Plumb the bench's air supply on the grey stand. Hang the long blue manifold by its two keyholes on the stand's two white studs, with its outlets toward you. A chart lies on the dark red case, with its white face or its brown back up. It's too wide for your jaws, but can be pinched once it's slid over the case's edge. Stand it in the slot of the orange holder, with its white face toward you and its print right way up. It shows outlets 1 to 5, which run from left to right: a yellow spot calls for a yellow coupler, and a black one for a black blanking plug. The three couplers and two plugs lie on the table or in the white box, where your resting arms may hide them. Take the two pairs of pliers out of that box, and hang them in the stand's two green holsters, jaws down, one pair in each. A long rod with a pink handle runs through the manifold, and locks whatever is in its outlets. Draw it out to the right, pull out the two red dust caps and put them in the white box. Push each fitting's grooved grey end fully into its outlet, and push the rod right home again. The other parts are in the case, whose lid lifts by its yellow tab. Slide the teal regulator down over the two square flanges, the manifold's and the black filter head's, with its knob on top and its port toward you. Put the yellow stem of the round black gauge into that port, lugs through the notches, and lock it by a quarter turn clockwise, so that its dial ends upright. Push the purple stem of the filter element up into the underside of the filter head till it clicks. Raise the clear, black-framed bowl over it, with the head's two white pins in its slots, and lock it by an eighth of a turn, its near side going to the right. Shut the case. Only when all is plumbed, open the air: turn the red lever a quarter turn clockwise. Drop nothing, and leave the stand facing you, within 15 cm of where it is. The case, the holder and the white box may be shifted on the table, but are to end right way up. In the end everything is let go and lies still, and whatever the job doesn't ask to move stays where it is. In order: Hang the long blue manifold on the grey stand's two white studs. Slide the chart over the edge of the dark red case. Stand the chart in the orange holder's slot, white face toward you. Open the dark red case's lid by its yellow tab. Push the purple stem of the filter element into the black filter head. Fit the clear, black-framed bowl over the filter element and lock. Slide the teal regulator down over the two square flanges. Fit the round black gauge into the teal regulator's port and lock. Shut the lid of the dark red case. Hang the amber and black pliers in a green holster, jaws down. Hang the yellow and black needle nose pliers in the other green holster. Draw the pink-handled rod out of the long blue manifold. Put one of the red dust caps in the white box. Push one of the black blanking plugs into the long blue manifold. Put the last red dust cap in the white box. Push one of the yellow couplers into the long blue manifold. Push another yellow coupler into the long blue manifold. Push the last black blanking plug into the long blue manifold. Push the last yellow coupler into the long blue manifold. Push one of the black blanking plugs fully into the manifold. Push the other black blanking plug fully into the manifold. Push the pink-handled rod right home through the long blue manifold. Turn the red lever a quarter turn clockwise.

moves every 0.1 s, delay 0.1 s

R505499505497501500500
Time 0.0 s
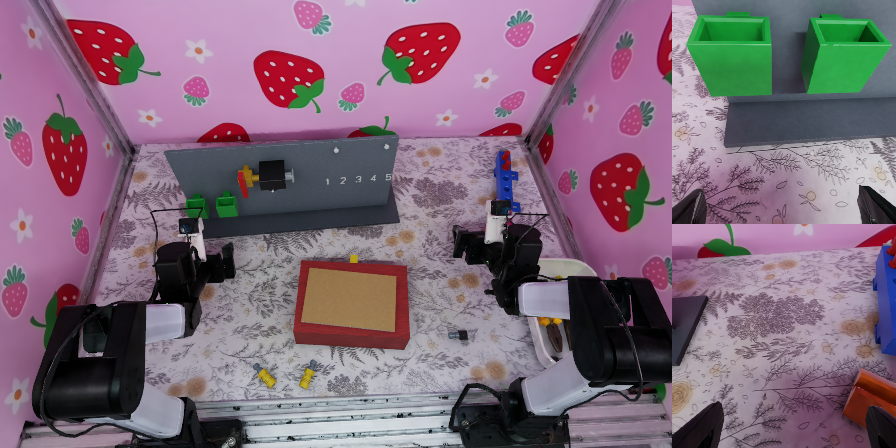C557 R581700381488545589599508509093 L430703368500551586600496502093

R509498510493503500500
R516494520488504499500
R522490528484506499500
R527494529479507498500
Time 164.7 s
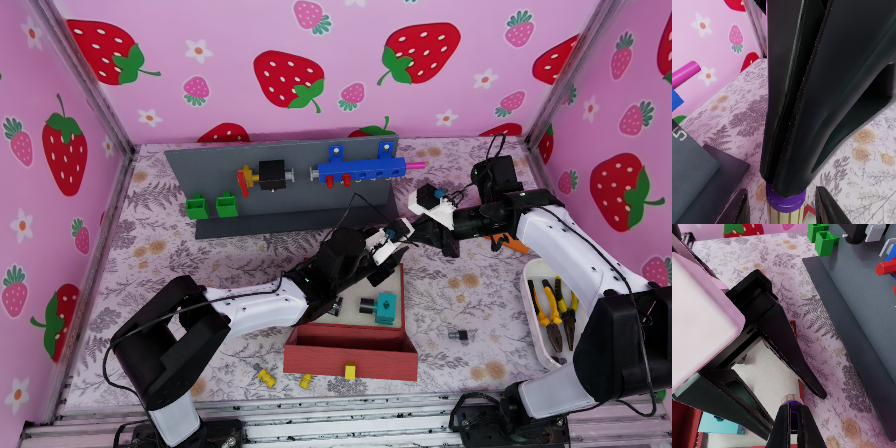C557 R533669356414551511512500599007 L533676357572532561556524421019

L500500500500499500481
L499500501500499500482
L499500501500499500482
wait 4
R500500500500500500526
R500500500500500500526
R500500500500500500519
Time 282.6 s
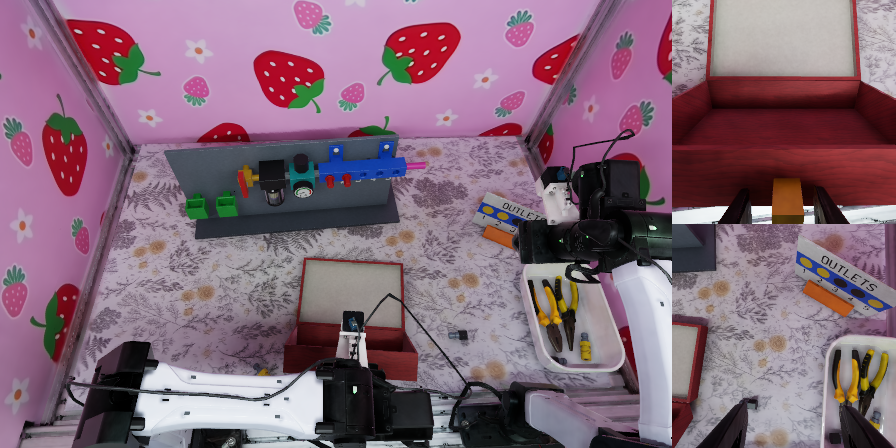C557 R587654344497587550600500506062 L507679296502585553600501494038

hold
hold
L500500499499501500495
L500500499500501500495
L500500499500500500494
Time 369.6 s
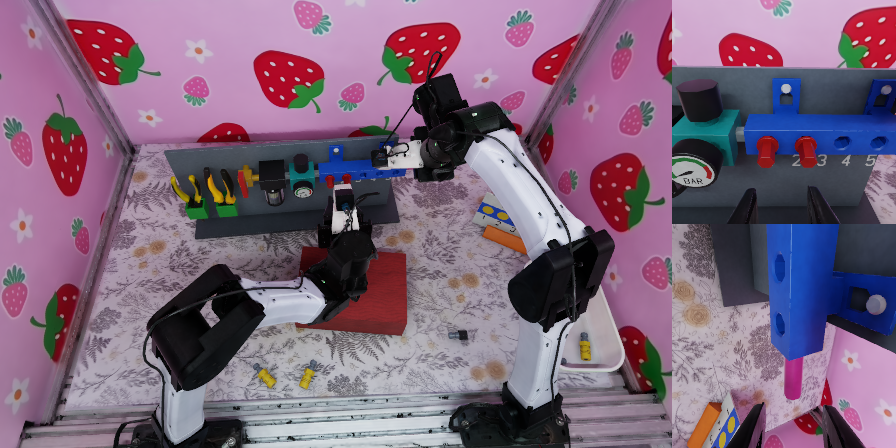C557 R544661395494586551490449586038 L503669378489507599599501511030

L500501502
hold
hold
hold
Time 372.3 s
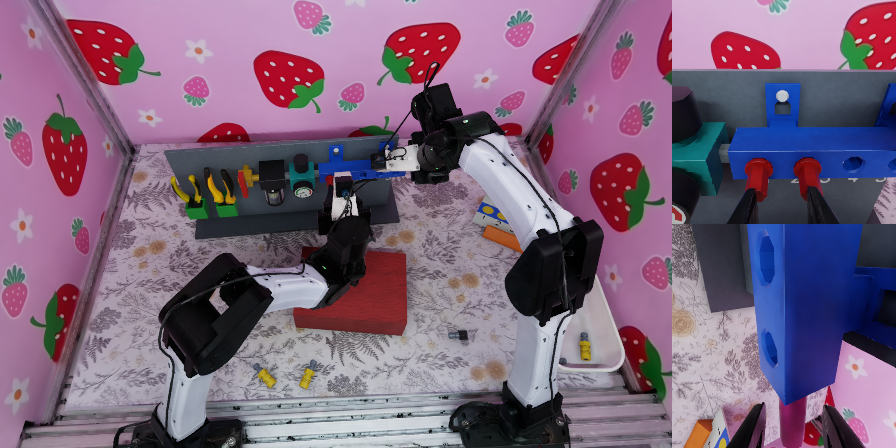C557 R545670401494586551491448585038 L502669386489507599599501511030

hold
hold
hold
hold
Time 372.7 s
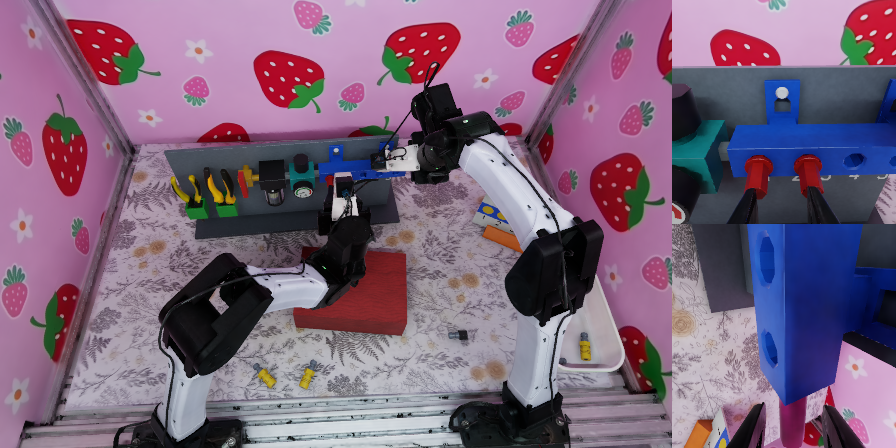C557 R545670401494586551491448585038 L502670386489507599599501511030

R500499500500500500495
R500499500500500500495
R500499500500500500492
R500499500500500500492
R500499500500500500492
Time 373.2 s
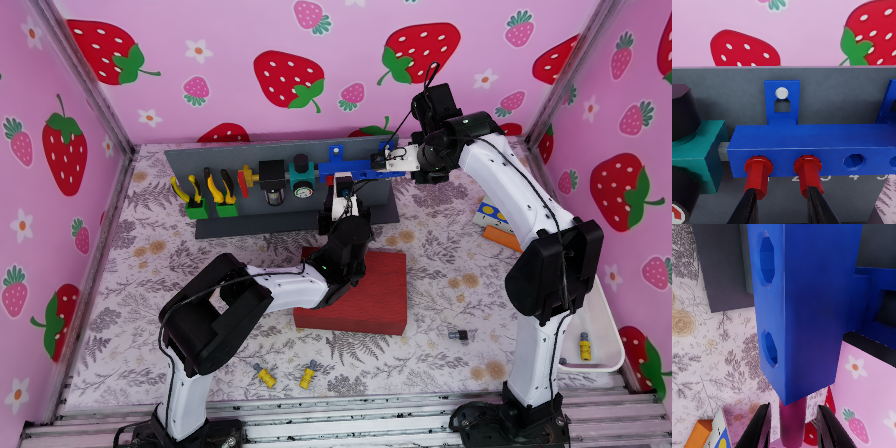C557 R545670401494586551491448585028 L502670386489507599599501511030

R500499500500500500492
R500499500500500500492
R500499500500500500492
R500499500500500500492
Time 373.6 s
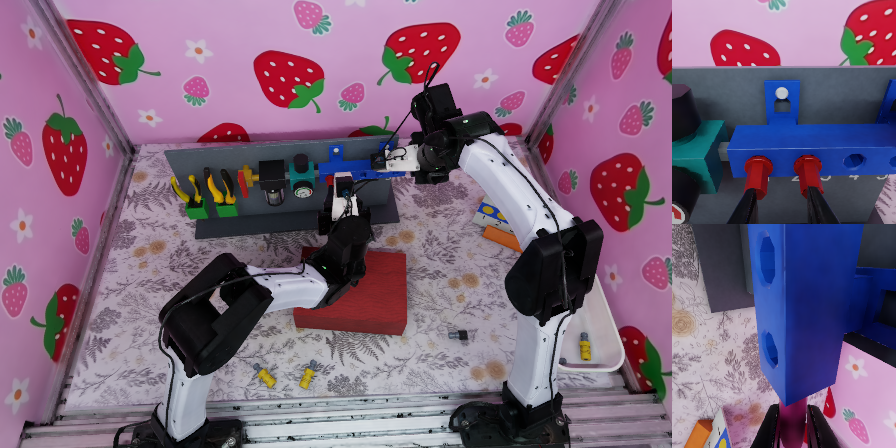C557 R545670401494586551491449585016 L502670386489507599599501511030

R500498500500500500493
R500498500500500500494
R500498500500500500495
R500499499500500500495
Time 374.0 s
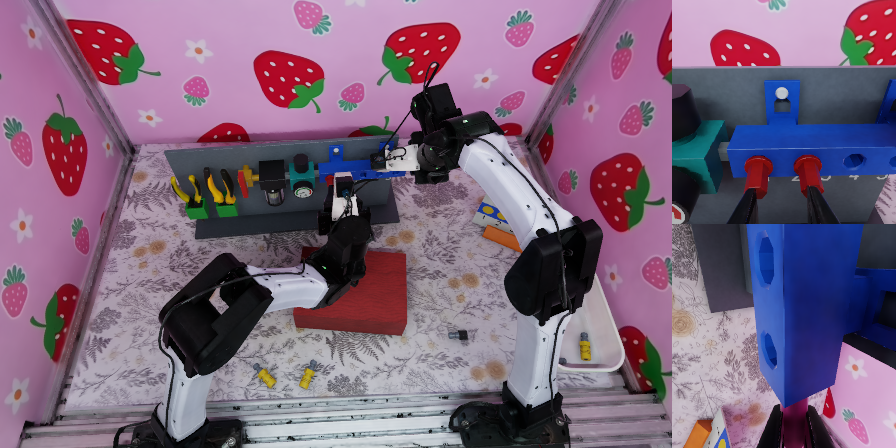C557 R545670401494586551491449585014 L502670386489507599599501511030

R500499499500500500506
hold
hold
hold
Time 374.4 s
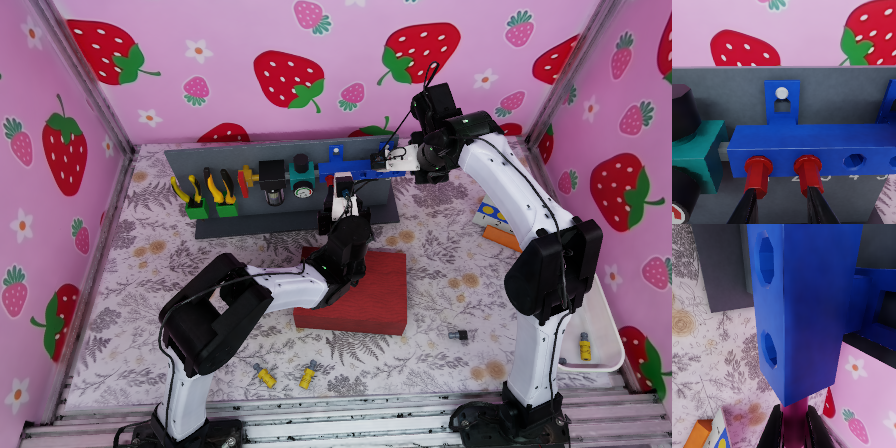C557 R545670401494586551491449585014 L502670386489507599599501511030

R503499500
R506499501
R507499501
R508499501
R510498501
R511498501
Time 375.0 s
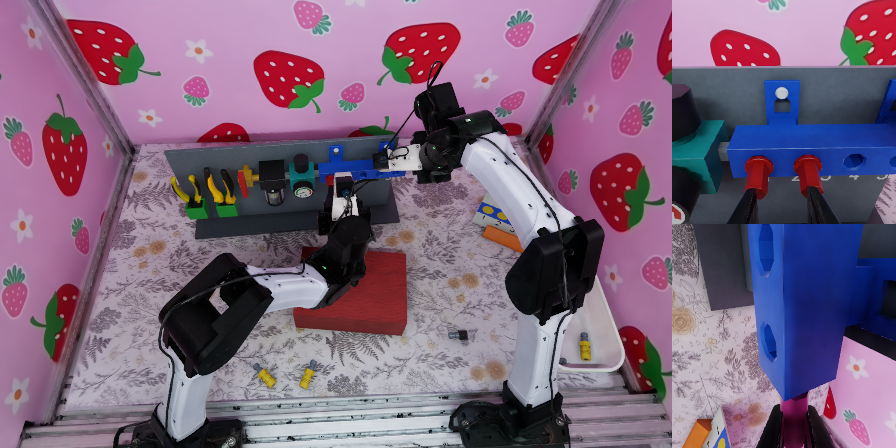C557 R546670401493586550491449586014 L502670386489507599599501511030

R510498501
R510498501
R510498501
R510498501
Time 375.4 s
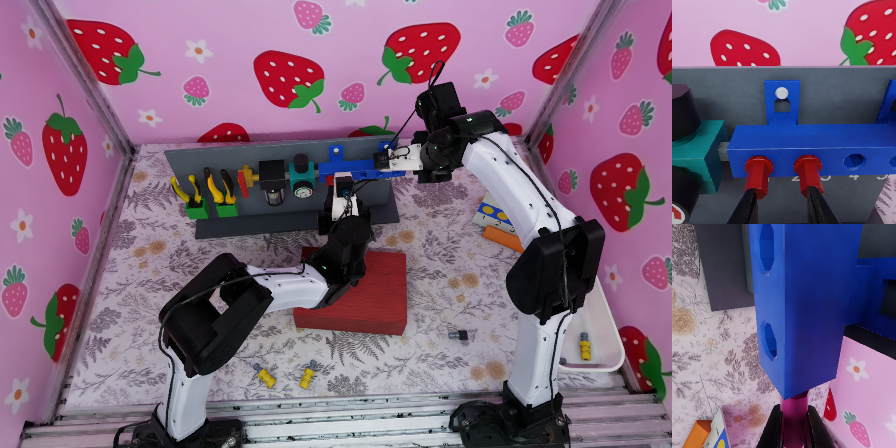C557 R546670401492586550490449586014 L502670386489507599599501511030

R510498501
R509498501
R508499501
R506499500
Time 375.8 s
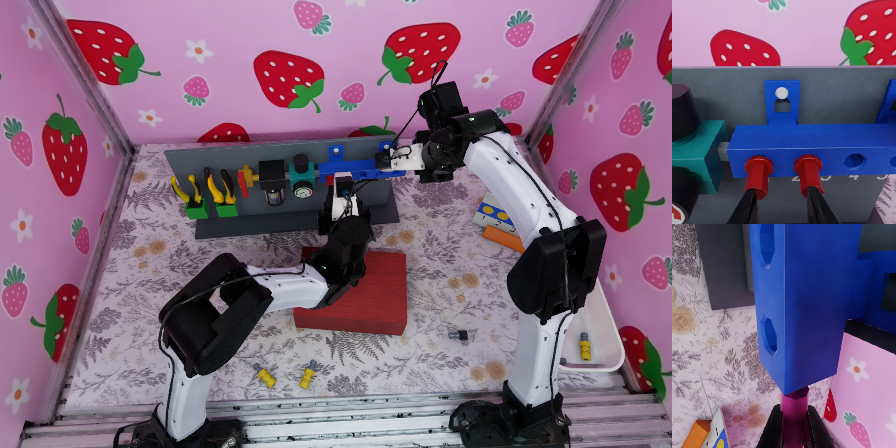C557 R548670401492586550490450586014 L502670386489507599599501511030

R502499500
R498499500
R498499500
R498499500
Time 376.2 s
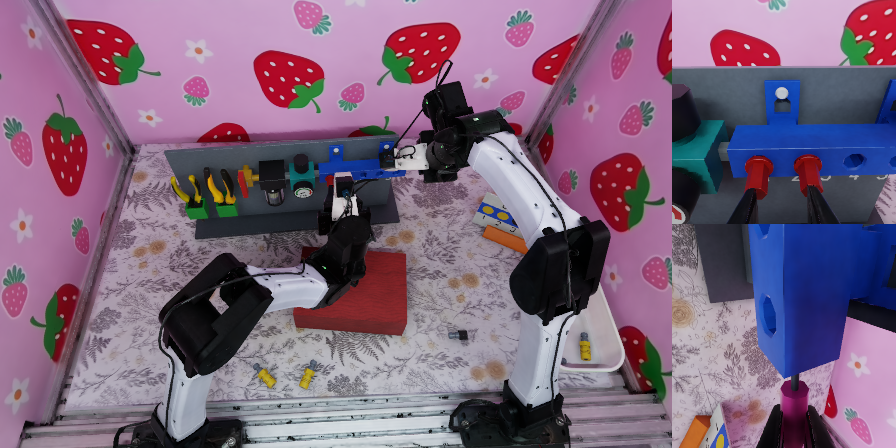C557 R549670401493586550491449586014 L502670386489507599599501511030

R498499500
hold
hold
hold
hold
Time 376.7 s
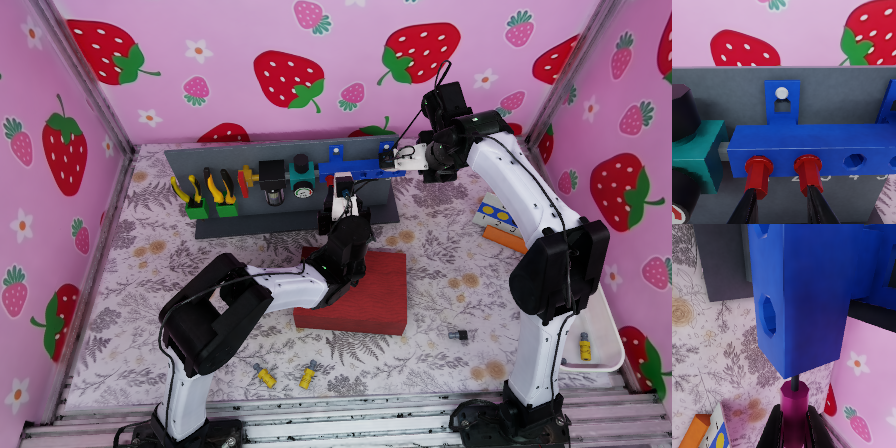C557 R549670401494586550491449586014 L502670386489507599599501511030

R501499501
R503499501
R507499501
R511499501
R516499502
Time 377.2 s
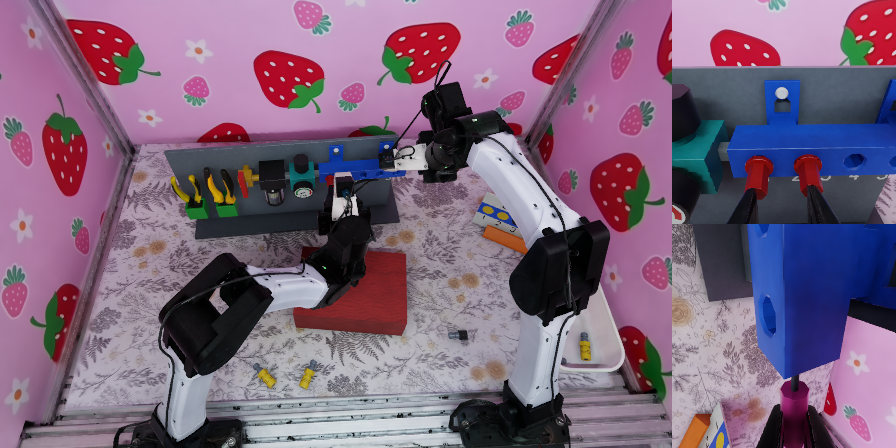C557 R549670401494586551491449585014 L502670386489507599599501511030

R520499502
R519499502
R517499502
R515498502500498502500
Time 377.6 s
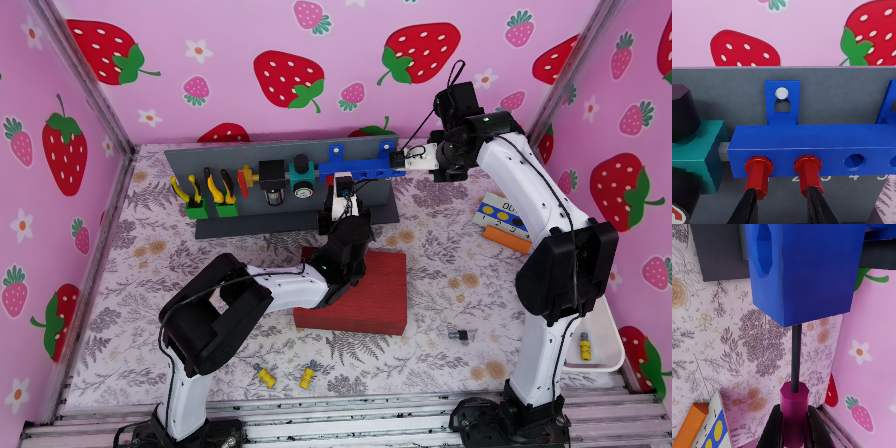C557 R556670402497586551491449586014 L502670386489507599599501511030

R514499502500497502500
R514498502500497503500
R514498502500497503500
R514498502500497503500
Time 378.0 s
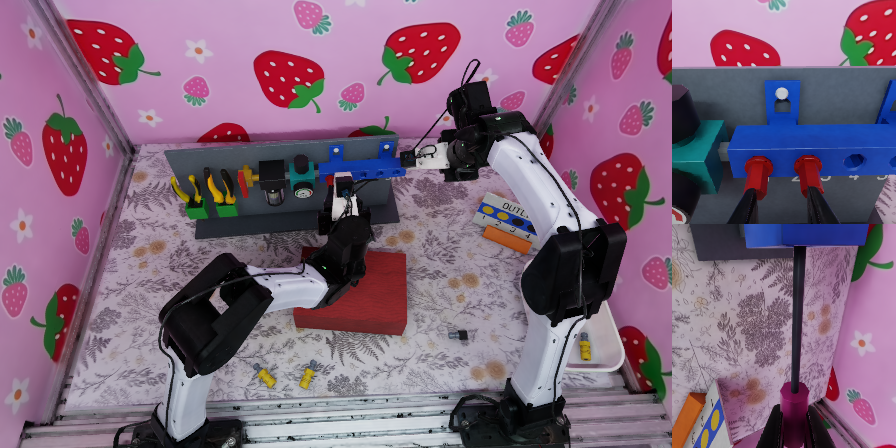C557 R562670403497586551491449586014 L502670386489507599599501511030

R514498501500497503500
R515498501500497503500
R515498501500497503500
R514498501500497503500
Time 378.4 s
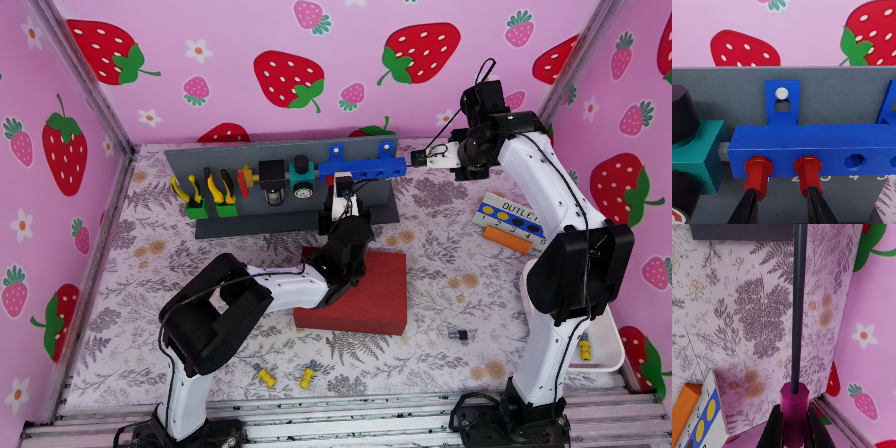C557 R567670404498586551491449586014 L502670386489507599599501511030

R514497501500497503500
R514497501500497503500
R514497501500497504500
R512497500500497504500
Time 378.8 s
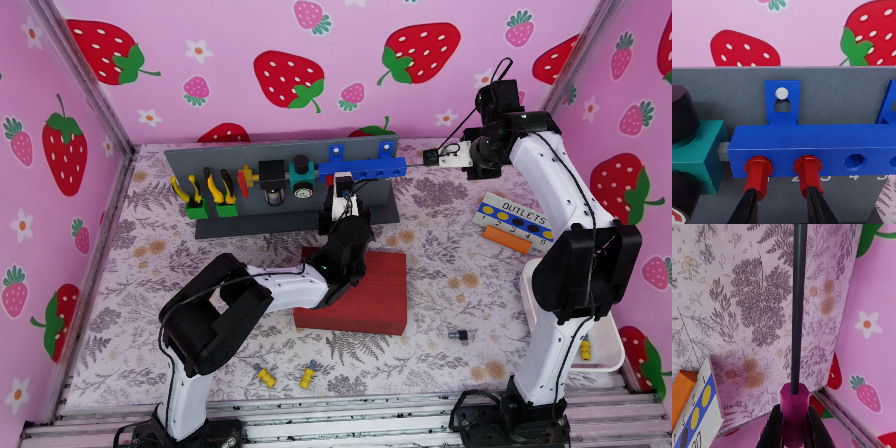C557 R574670404499586551491449586014 L502670386489507599599501511030

R509497500500496504500
R508496501501496505500
R508497501501496505500
R508496501501495505500
